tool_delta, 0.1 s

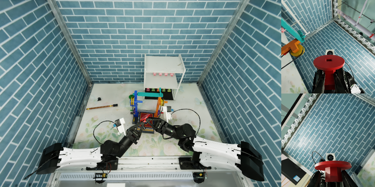R 41 552 274, -89 -34 30, -10 80 58, 36. L 10 565 257, 66 -38 65, 11 -81 -58, 14. Camera 892, 0 78 63, 100 0 0

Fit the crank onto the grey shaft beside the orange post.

R499505501499499499499 L500500500500500500486
